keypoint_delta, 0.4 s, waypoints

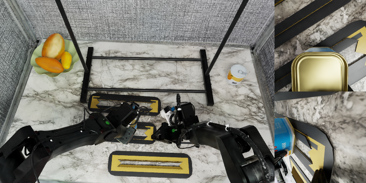R 72 880 293, -73 68 8, 68 74 -1, 0. L -46 855 313, 23 92 32, 81 0 -58, 54. Camera 893, 0 87 50, 100 0 0

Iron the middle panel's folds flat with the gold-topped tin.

R504514490517520495519517492 L540524487471512486487510472
